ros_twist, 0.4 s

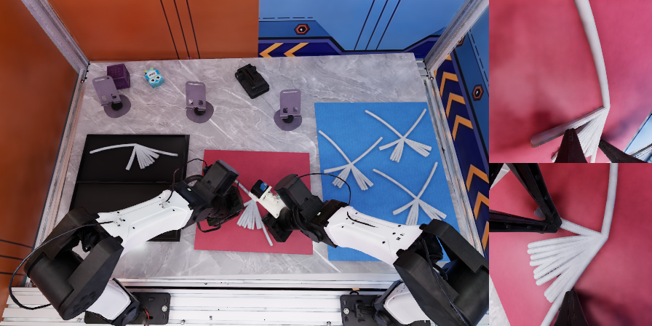R 216 -31 19, 13 54 -83, 78 -58 -25, 0. L 245 46 23, 15 -41 -90, 35 -83 44, 0. Camera 18 4 863, 40 3 -92, 1 -100 -2

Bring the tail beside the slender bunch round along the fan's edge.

right_twist: {linear: {x: 0.029, y: -0.018, z: 0.029}, angular: {x: 0.01, y: 0.01, z: 0.01}}
right_gripper: {position: 0.000}
left_twist: {linear: {x: 0.003, y: -0.005, z: 0.016}, angular: {x: -0.04, y: -0.02, z: 0.00}}
left_gripper: {position: 0.000}
